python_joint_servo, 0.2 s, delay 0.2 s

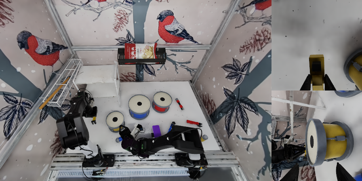R joints 85 112 57 26 49 103, 172 150 118, 80 49 -34, -21 -30 -93, 60. L joints 19 93 66 -57 6 12, 290 385 98, 11 -6 -99, 10 -99 7, 22. Camera -124 59 879, 65 -1 -76, -1 -100 0
right.servo_j([1.481, 1.954, 0.997, 0.454, 0.860, 1.804])
right.gripper.move(0.060)
left.servo_j([0.333, 1.616, 1.147, -0.998, 0.112, 0.217])
left.gripper.move(0.022)

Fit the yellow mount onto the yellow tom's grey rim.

right.servo_j([1.516, 1.927, 1.039, 0.350, 1.099, 1.618])
right.gripper.move(0.061)
left.servo_j([0.231, 1.587, 1.260, -1.215, 0.220, -0.147])
left.gripper.move(0.000)
